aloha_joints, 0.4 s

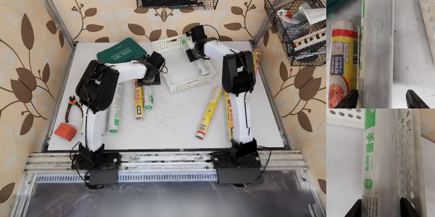R joints 16 134 108 -30 10 -10, 573 -170 66, 58 -1 -81, 32 -92 24, 50. L joints -37 118 81 -32 -18 -37, 410 83 47, 46 5 -88, 10 -100 -1, 66. Camera -194 17 839, 48 -1 -88, -1 -100 0
[-0.654, 2.059, 1.415, -0.566, -0.314, -0.653, 0.72, 0.273, 2.345, 1.892, -0.516, 0.179, -0.179, 0.54]

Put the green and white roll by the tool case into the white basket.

[-0.665, 2.104, 1.414, -0.533, -0.312, -0.665, 0.71, 0.280, 2.391, 1.882, -0.483, 0.199, -0.183, 0.68]
